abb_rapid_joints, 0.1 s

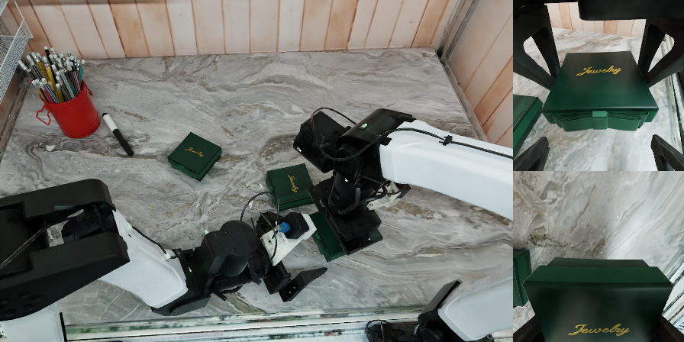R joints 39 82 57 -65 1 108, 181 -163 97, -1 0 -100, -94 -35 1, 84. L joints -68 108 31 56 0 0, 161 -108 71, 33 -88 -35, -94 -35 0, 93. Camera -110 1 719, 56 -4 -83, -6 -100 1
T_ROB_R: MoveAbsJ [38.5,81.9,56.9,-64.9,0.8,108.2], vmax, fine, tool0;
T_ROB_R: g_MoveTo 84.0;
T_ROB_L: MoveAbsJ [-68.1,108.1,31.4,56.2,0.4,0.1], vmax, fine, tool0;
T_ROB_L: g_MoveTo 93.4;

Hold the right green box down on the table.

T_ROB_R: g_MoveTo 79.8;
T_ROB_L: MoveAbsJ [-67.8,111.0,36.4,52.8,1.1,0.2], vmax, fine, tool0;
